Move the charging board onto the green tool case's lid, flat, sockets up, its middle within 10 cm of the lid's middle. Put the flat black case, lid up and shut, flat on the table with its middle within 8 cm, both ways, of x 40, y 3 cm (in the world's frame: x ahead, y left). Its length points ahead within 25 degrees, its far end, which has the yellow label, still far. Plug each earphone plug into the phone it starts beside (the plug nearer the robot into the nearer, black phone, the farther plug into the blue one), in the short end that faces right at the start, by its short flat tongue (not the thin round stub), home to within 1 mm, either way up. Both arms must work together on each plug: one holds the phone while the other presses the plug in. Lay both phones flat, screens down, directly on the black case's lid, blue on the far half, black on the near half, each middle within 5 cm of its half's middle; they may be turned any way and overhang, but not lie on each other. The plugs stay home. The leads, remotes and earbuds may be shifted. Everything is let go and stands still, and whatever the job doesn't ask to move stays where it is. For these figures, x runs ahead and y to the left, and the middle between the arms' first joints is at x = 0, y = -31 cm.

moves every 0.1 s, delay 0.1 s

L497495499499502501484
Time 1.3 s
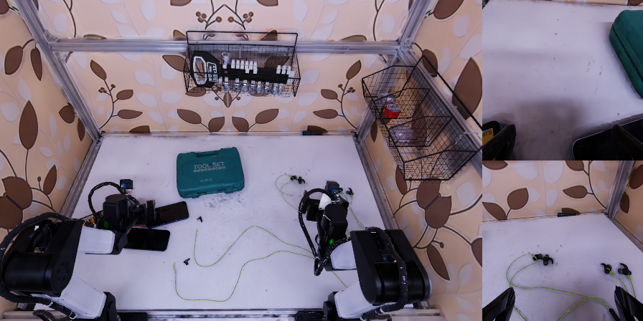C550 R570695378510526596599504488093 L416710377497558581600499505093

L495489497498504502484
L488476494495511504491
L481462494493516506500
L475463491489524508500
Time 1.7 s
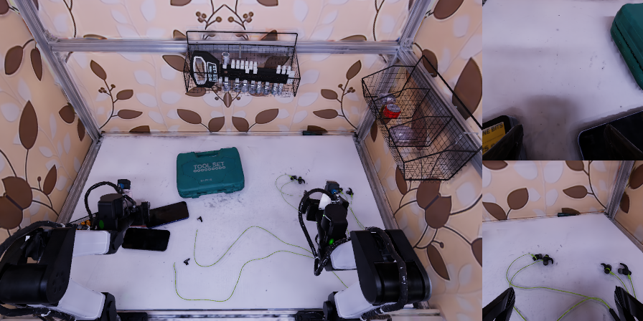C550 R570695378510526596599504488093 L411705375498561579600502501078

L475474483483531510500
L476498472476538511500
L478511466472542511500
L479516464472545511500
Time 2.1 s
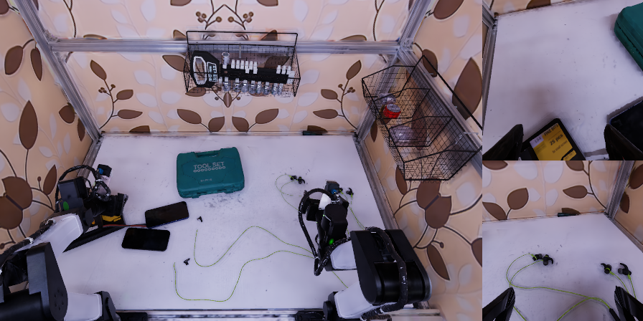C550 R570695378510526596599504488093 L396695373507573568596513476078

L479515462473546510500
L478511461474546509500
L477507461475546509500
L478505462476544508500
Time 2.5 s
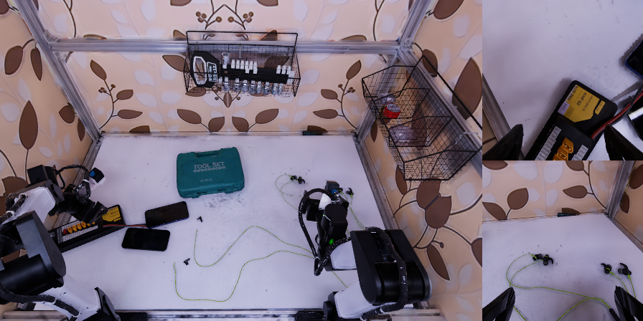C550 R570695378510526596599504488093 L383698367518589542578513439078

L478504461477541508500
L484503464480533506500
L490502469483525503500
L498501476488516500500
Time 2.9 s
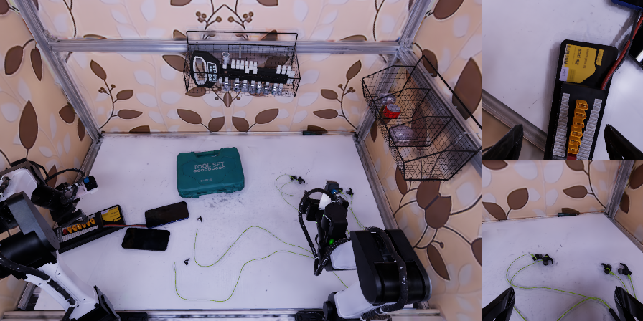C550 R570695378510526596599504488093 L374698361519596518551506414078

L502500482492510499500
L503500486494505498500
L503499490495502497500
L503499492496501497500
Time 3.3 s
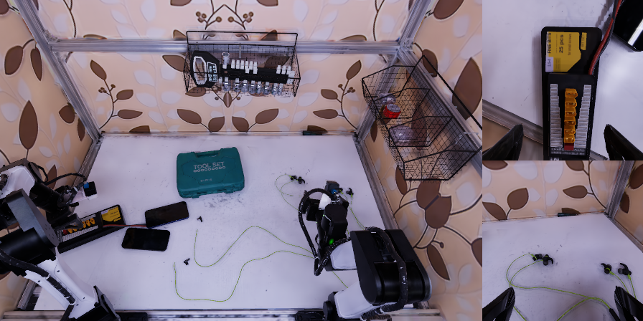C550 R570695378510526596599504488093 L374699359519597514546503411078

L503499493497500497500
L502499495498500498500
L502499496
L502499499
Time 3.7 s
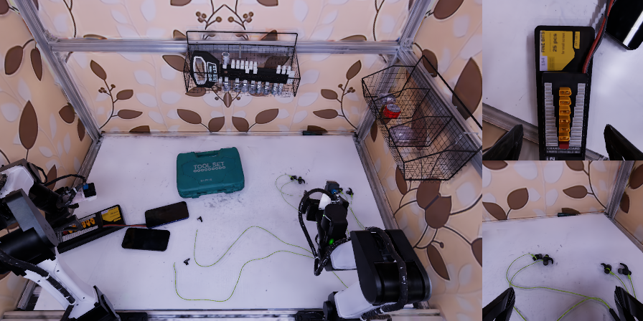C550 R570695378510526596599504488093 L375698357521597511545501411078

L501500500
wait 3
L498508500
L497515500
L495527499
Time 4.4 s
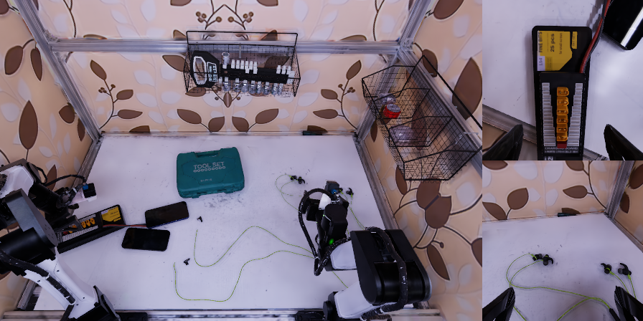C550 R570695378510526596599504488093 L374699357521597511546500411078

L494537498
L496538498
L496534501
L497525503
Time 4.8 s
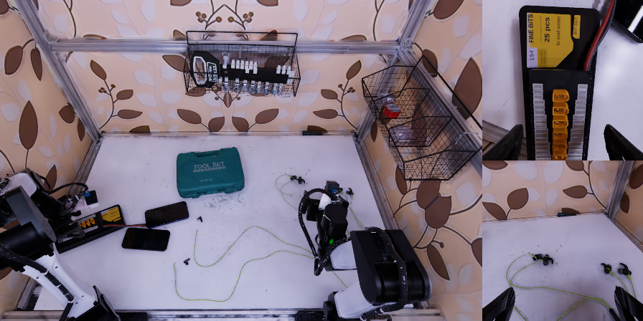C550 R570695378510526596599504488093 L373709355523597509546497411078

L498520504502501501500
L498513503
L500509501
L501506499
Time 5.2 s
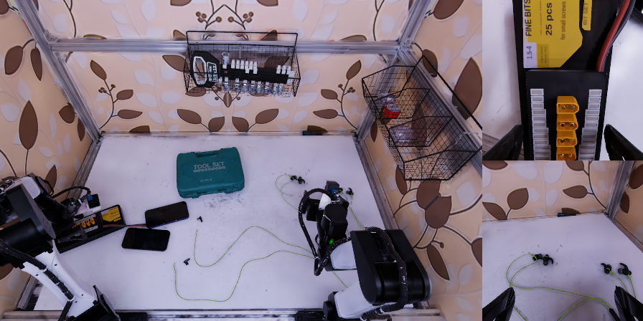C550 R570695378510526596599504488093 L372713356522597510545499411078

L501505499
L502505498
L502505498
L502504498500501500468
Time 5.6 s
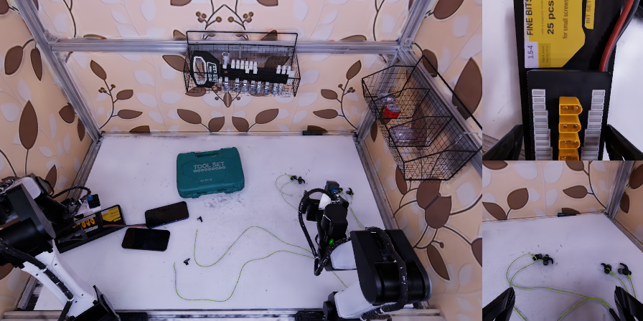C550 R570695378510526596599504488093 L372714356522597511545500411078

L502503498500500500468
L503503496499500500482
L503503496499500500482
L503502496499500499482
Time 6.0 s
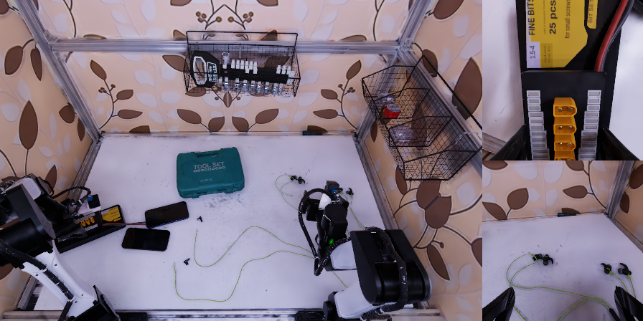C550 R570695378510526596599504488093 L372714357521597512545502411064

L502503496
L503503496
L503503496
L503503496
L503503496
L503503496
L502503497
L503503496
L503503496
L503503496
L503503496
L502503496
L503503496
L503500496
L502497497
L505489498
L508481499
L521472506498497499490
L532464515500495500490
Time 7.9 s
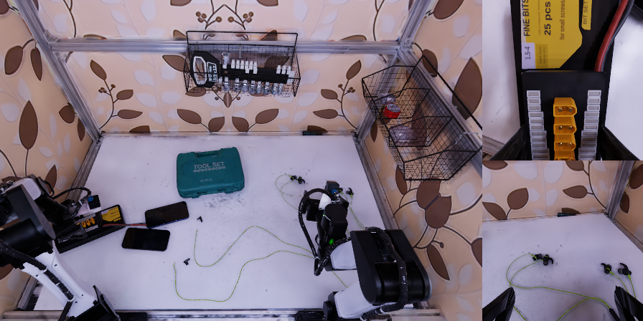C550 R570695378510526596599504488093 L374713355523597509546498411064

L545456528502492502490
L551452535503490502490
L554454537503487502490
L555457538503484502490
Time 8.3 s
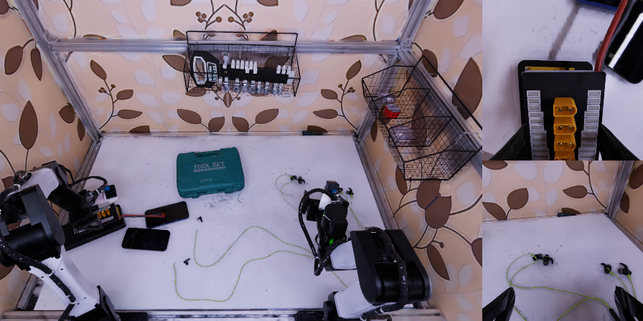C550 R570695378510526596599504488093 L391705364522597509547497412064

L560464539503482501490
L563468541503481501490
L567473545504480502490
L569478549505479502490
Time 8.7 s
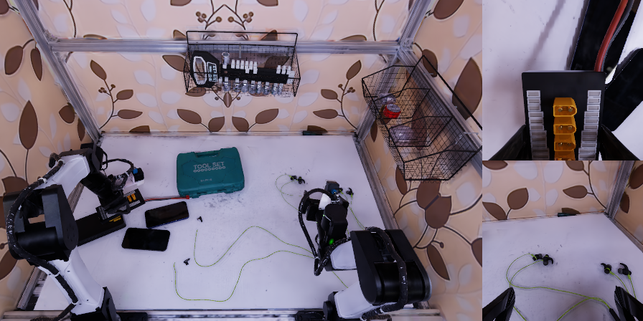C550 R570695378510526596599504488093 L412699373520597510556497417064

L571485551504478501490
L571489553504478501490
L571488555505478501490
L572486555506478501490
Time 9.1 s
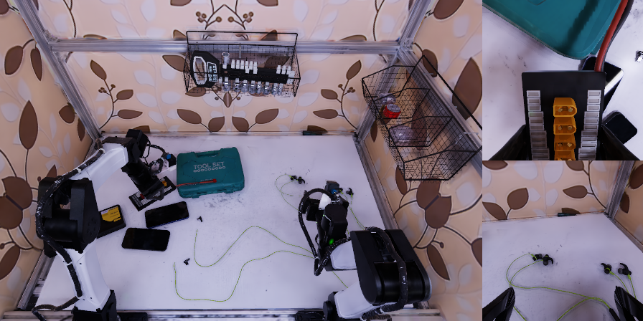C550 R570695378510526596599504488093 L437700386517598511567497426064

L572485552506478500490
L572485548504478500490
L565489543503480500490
L558493538503482501490
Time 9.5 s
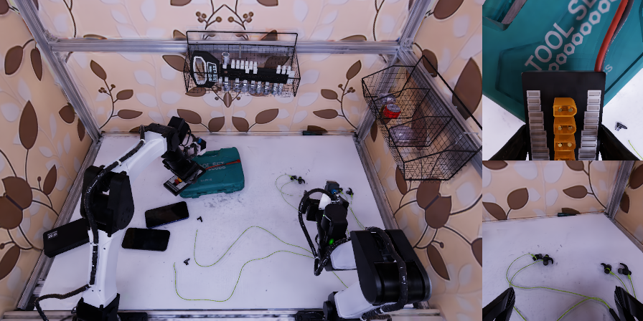C550 R570695378510526596599504488093 L462699403515597517577499436064

L537502526501486501490
L521508517501489502490
L507511507499492502490
L502510508501494502490
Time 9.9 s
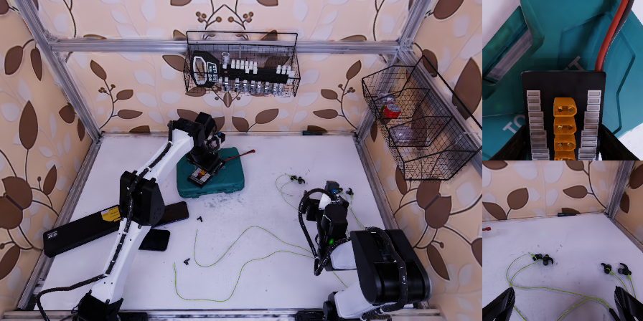C550 R570695378510526596599504488093 L473705409513598516582498443064

L503504509504496501490
L502508507503497501490
L502509507503497501490
L501509504502497501490
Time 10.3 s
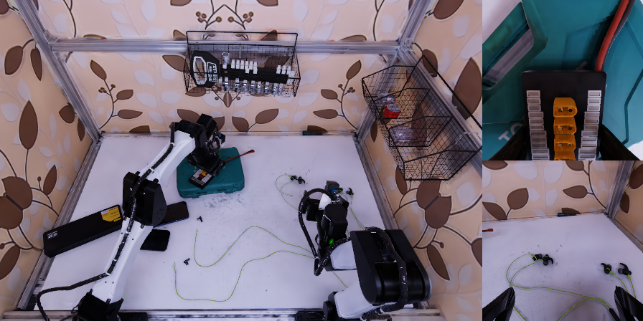C550 R570695378510526596599504488093 L473706411513597518583499444064

L501509504502497501490
L501509504501498501490
L501509504
L501508503
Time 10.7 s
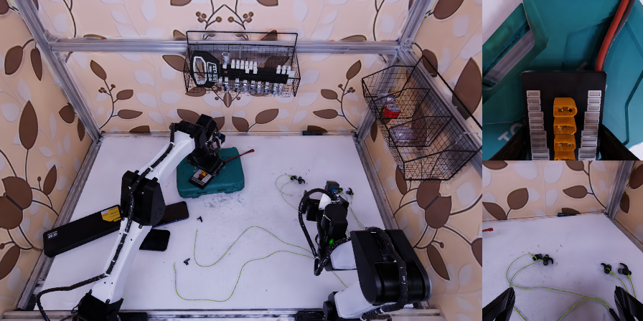C550 R570695378510526596599504488093 L473706411513597519583499445064

L501508504501498502530
L501508503501498502530
L499508504501498502523
L496509503
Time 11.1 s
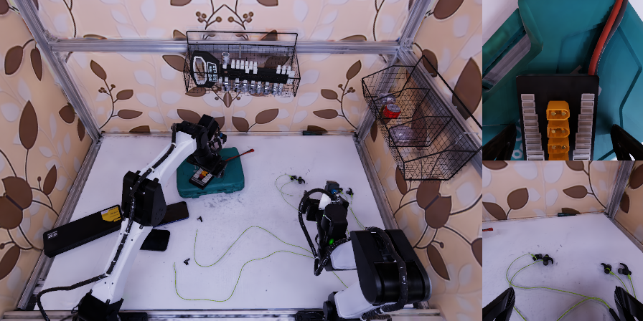C550 R570695378510526596599504488093 L475706411513597520584500445092

L496508502
L496508502
L496508501
L496508501
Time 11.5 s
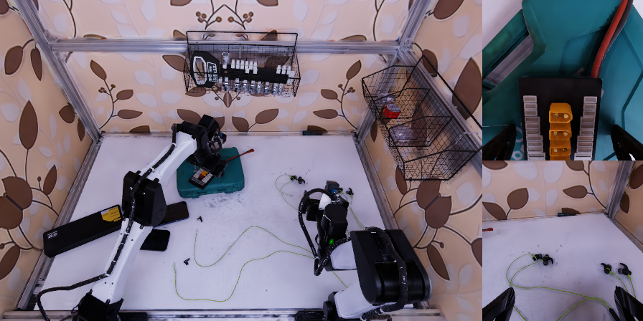C550 R570695378510526596599504488093 L475706411513597521584500446092

L496508501
L496507501
L496507501
L496508501
L496507501
L496507501
L496507501
L496507501
L496507501
L496507501
L496507501
L496503500
L496499499
L495489497
L493479495
L492471492
L491463489
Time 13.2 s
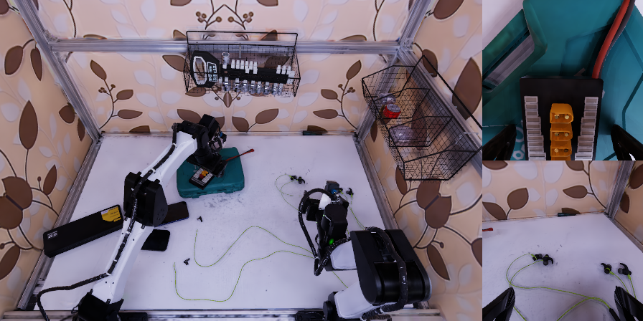C550 R570695378510526596599504488093 L474706411511597519584501447092

L490459486
L492458486502502499500
L485455479502507498500
L481441478506512496500
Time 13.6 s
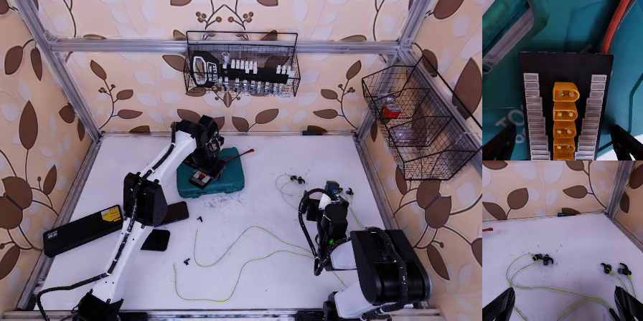C550 R570695378510526596599504488093 L470706405507599512584500447092

L472439472507519495500
L469439472510525493500
L467452469510530493500
L467466467510533493500
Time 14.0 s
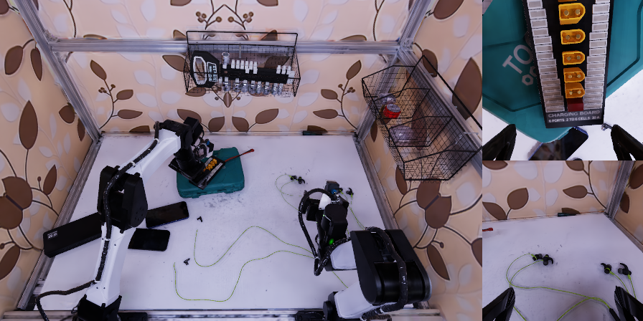C550 R570695378510526596599504488093 L457699393507600506575498434092

L469481467510535493500
L471489468509535493500
L474493472510534493500
L477495476511532492500
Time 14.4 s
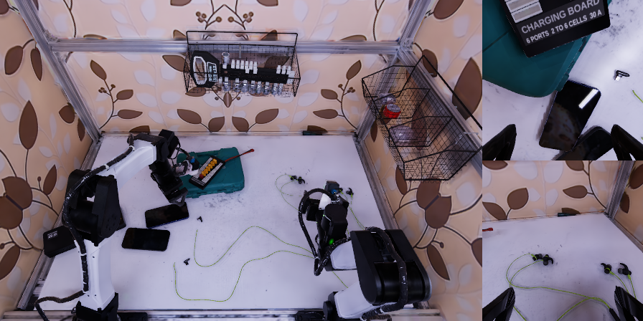C550 R570695378510526596599504488093 L443704379510599499554494416092

L484498484511527492500
L491500491512523493500
L500495500512517493500
L505490504511513493500
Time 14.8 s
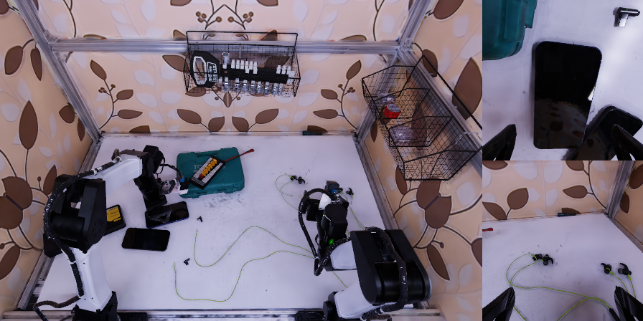C550 R570695378510526596599504488093 L435713370512599496537492407092

L508480509511509493500
L509476510511506493500
L508475507509504494500
L508475504508503494500
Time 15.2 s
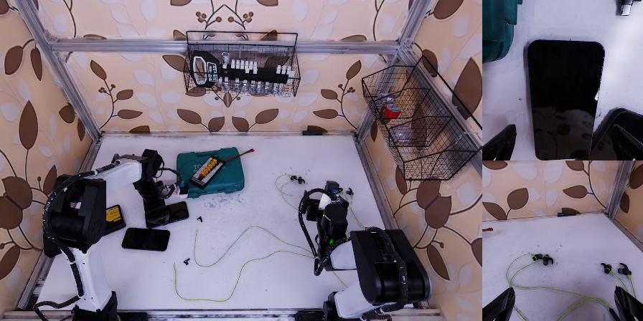C550 R570695378510526596599504488093 L435714372513599499532495405092

L508474504507503494500
L508474503507503494500
L507476503506503495500
L504482502505502497500
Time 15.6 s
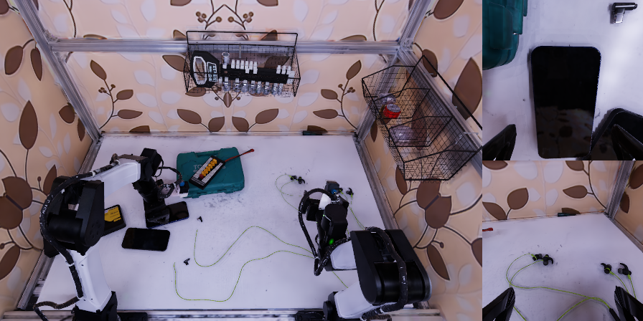C550 R570695378510526596599504488093 L437710373516599503530498405092

L502491500
L500498499
hold
L499501498
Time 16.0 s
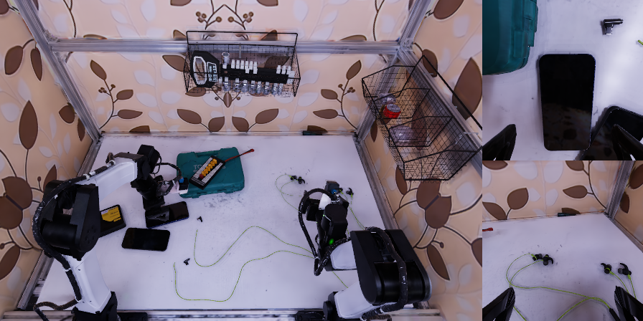C550 R570695378510526596599504488093 L437708373518598506529501404092

hold
L502505499499499500496
L504508499
L508515498
L512521499
L511524501
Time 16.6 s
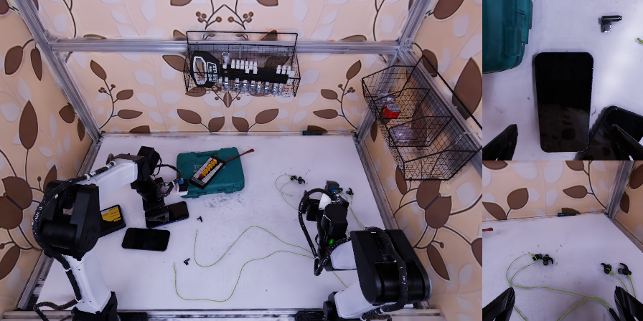C550 R570695378510526596599504488093 L437710372518598505529499404089

L511527503
L507528504
L505526505
L505522505
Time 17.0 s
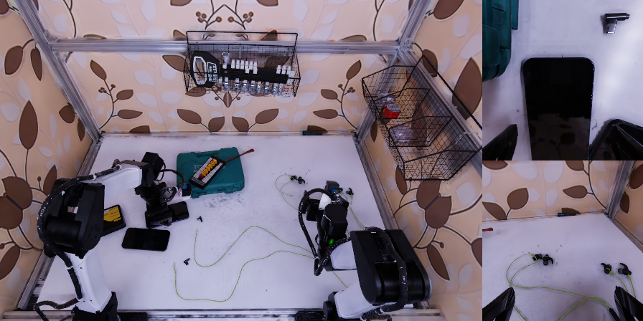C550 R570695378510526596599504488093 L439716371518598505529499404089

L505518505
L505514504
L504511503
L504510502
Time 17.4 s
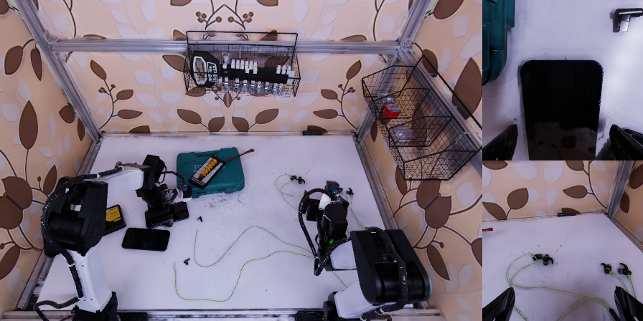C550 R570695378510526596599504488093 L439718372518598506530500404089

L504510501
L504510500
L504510500
L503508499499499501466
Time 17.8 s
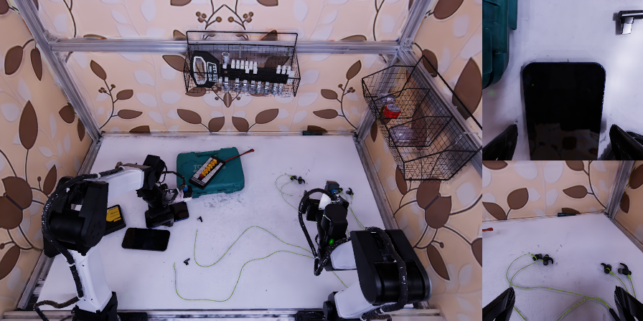C550 R570695378510526596599504488093 L440719373518598506530500404089

L501505500499499501466
L500502500500499501482
L499502500499499501485
L499502499499500501485
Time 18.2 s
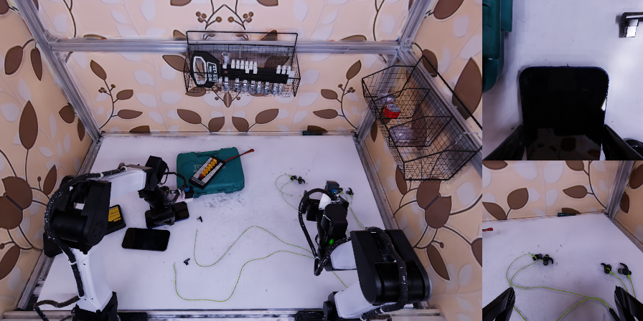C550 R570695378510526596599504488093 L440720373518598506530500405071

L499502499500500501485
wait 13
L500498499
L500494499
L498487499499505500490
L496479499499509500490
L492477501500521500490
L489476504501531499490
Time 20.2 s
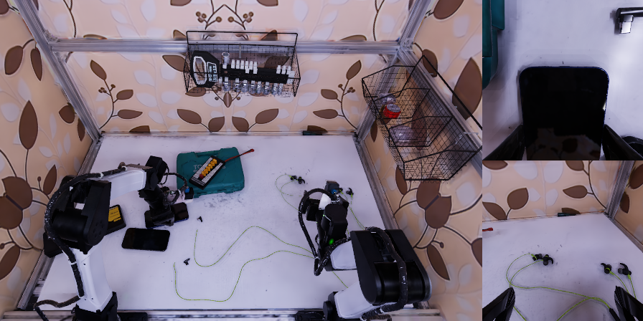C550 R570695378510526596599504488093 L440719371517599502524498403071

L487479506502539498490
L485483506502543497490
L486487503501542497490
L489489502501540496490
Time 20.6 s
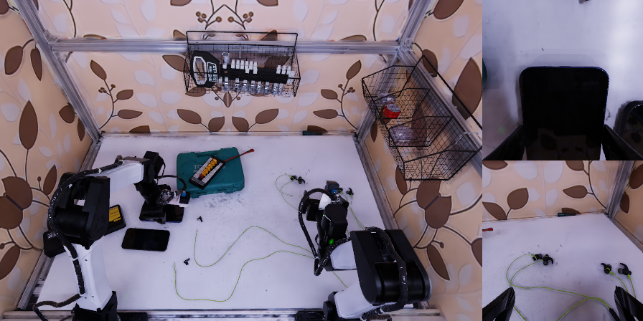C550 R570695378510526596599504488093 L435718373515599496487498401071

L493493502501530496490
L495496502501521496490
L497497503501512496490
L497500503501507497490
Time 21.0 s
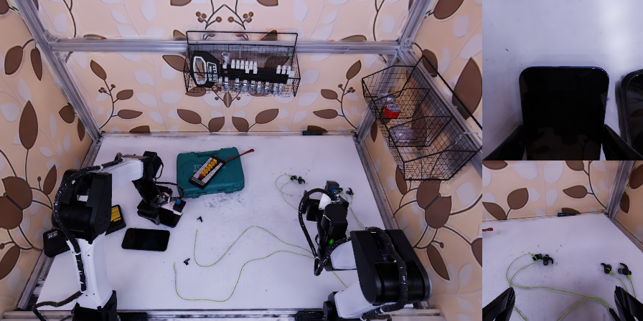C550 R570695378510526596599504488093 L434720373516598492463498407071

L497501503501504497490
L497502503500502498490
L497502502
L498502502
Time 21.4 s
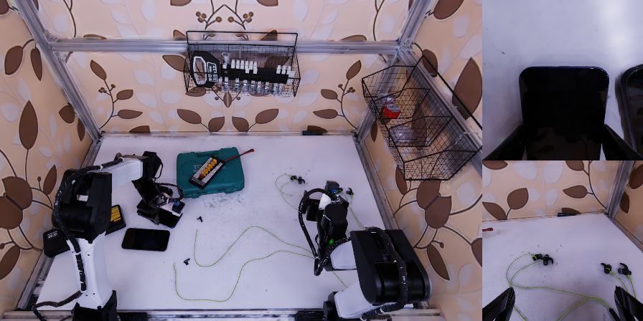C550 R570695378510526596599504488093 L434720374516598492460499408071

L498502502
L497502502
L498502502500500498514
L498502502500500498514
L498502501499500498512
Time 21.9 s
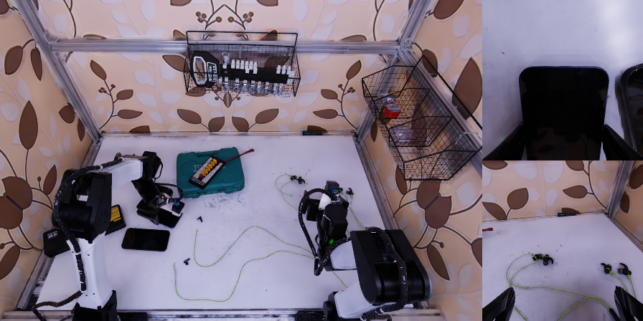C550 R570695378510526596599504488093 L434720374517598492460500408083

L498502500
L499502500
L499501501
L499501501
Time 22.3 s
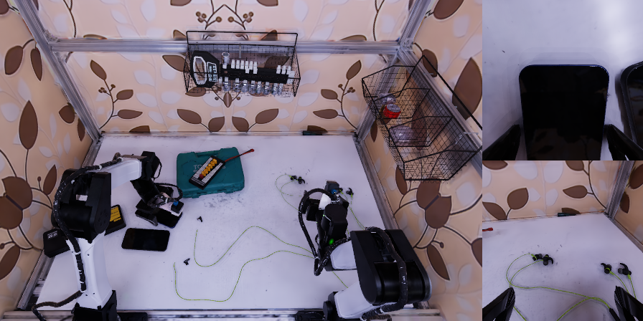C550 R570695378510526596599504488093 L434720374518598492460500408083

L499501501
hold
hold
L499501499
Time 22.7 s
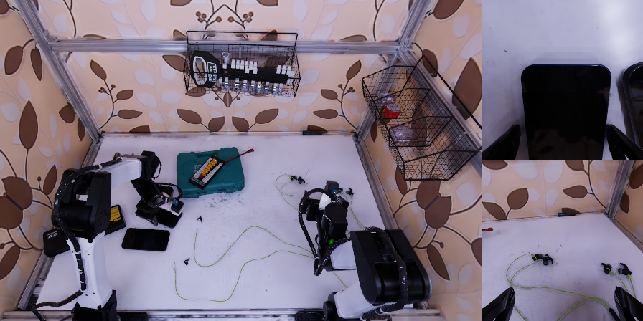C550 R570695378510526596599504488093 L434720374518598492460500409083

L499501499
L499501499
L498501499
L498501499
L499501499
L499501499
L499501499
L498501499
L498497499499500501510
L498493499499500501510
R492499499499498499500 L498482499499500501506
R483498498498495499500 L498471498
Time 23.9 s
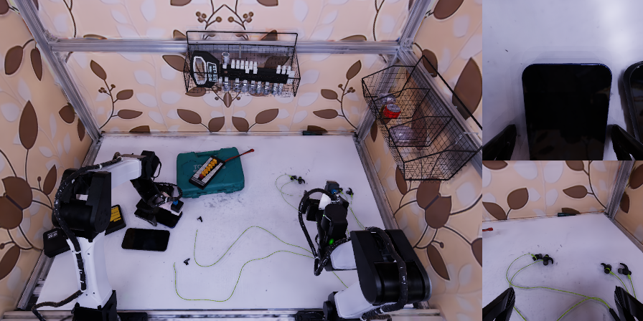C550 R570695378510526596599504488093 L434720374518598492459500409092

R463496494495490496500 L497463498
R445492492492485495500 L498458499
R431492490489482493500 L495458498502498500500
R428494489487481491500 L493460497502497499500
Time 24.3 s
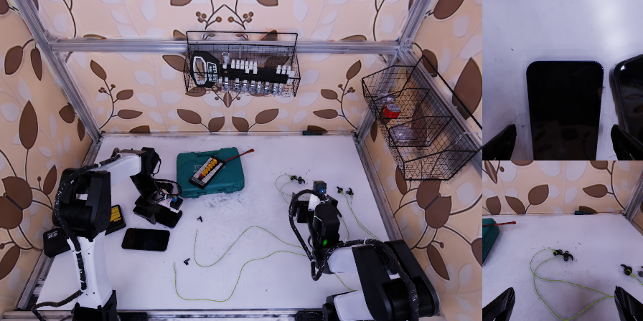C550 R553691376495529596600502505093 L434716374517598489460497409092

R427501487484481489500 L480461494503492499500
R429505485482481488500 L470462493504487499500
R430504485483481487500 L454466489504480499500
R429503485484481487500 L444472482503475500500
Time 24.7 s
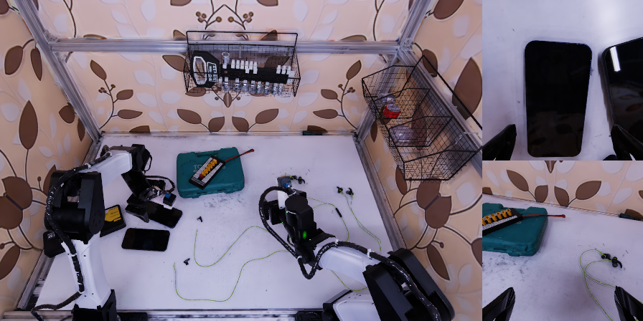C550 R527687373474540588595496530093 L424711373518598492470498405092

R429509487483481487500 L437480479502472500500
R429513488483480486500 L435484480503470500500
R429519493484480487500 L434485483505469501500
R427522495485478488500 L433485485506469501500
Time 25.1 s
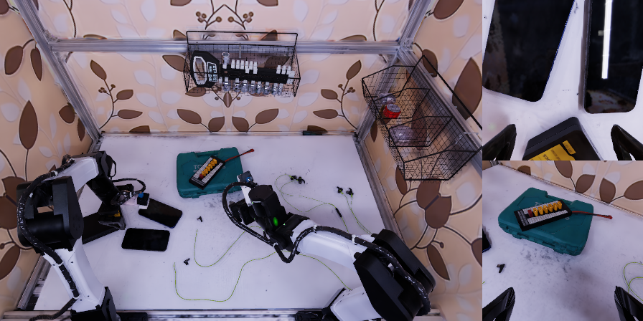C550 R502687371462555574586491551093 L402711364520598495502494400092

R426526497485477488500 L435485487506470502500
R425526498485476489500 L436486489506472502500
R423524498485475490500 L449491491505477502500
R423524497485474490500 L460496493505481502500
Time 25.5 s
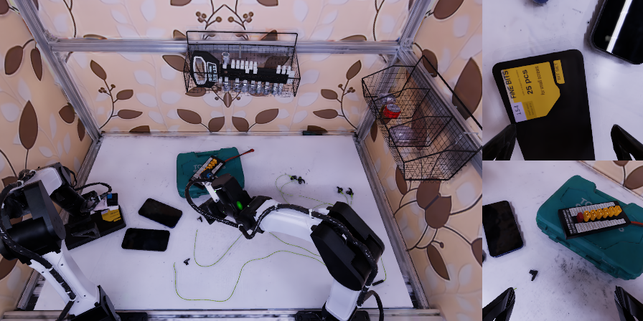C550 R476693373453568557571491570093 L380711358520598503534496406092

R424525494485474490500 L477499498504488502500
R426527492484474489500 L488501500503493501500
R435531490485476489500 L496498501502496501500
R444534489486478489500 L498494502502498501500
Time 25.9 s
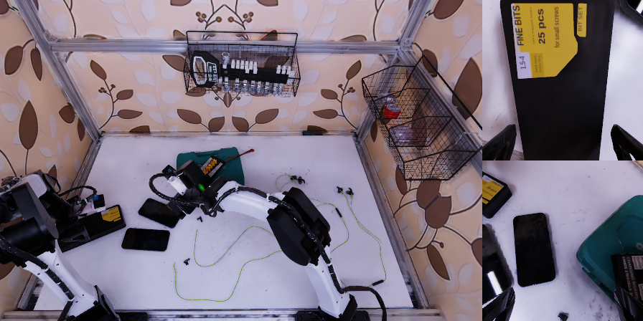C550 R449698377446575538553495585093 L374714357518598506542497409092

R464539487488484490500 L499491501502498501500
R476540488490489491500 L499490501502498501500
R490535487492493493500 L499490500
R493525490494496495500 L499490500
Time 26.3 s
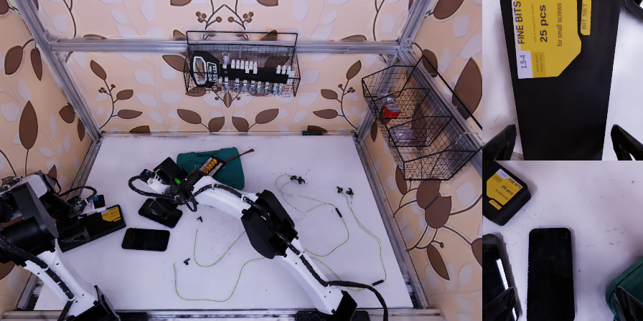C550 R438707377447581526542499591093 L374714357518598506543498410092

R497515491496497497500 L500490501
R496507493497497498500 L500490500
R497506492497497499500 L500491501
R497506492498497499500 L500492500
